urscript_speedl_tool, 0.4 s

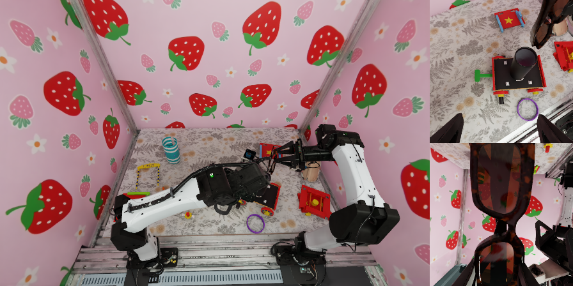R 247 527 410, -92 35 17, -14 12 -98, 41. L 105 547 312, 33 72 61, 88 -1 -47, 76. Camera 863, 1 74 67, 100 -1 0

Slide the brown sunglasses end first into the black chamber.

speedl(in_tool([0.021, 0.011, 0.013, -0.01, -0.07, 0.09]), a=5) # right
rq_move(159) # right
speedl(in_tool([0.000, 0.001, 0.000, -0.01, 0.00, 0.00]), a=5) # left
rq_move(52) # left
